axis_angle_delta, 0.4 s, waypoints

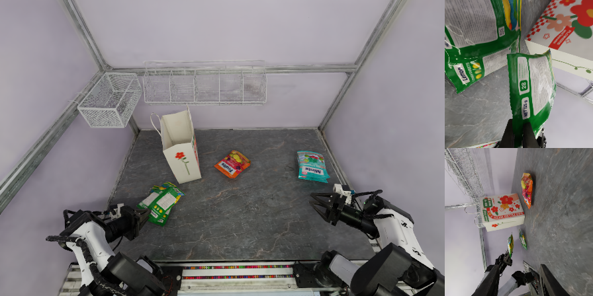R 213 -281 170, 62 74 -27, -22 -17 -96, 45. L 191 330 130, 63 -52 -58, 60 -15 79, 8. Camera -47 58 792, 64 -1 -77, -2 -100 0

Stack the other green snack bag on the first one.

right position: 0.0 0.0 0.0; rotation: 0.75 -0.67 -0.03 0.1; gripper: 4.6
left position: 1.6 2.2 -2.2; rotation: -0.30 -0.56 0.77 14.8; gripper: 0.0
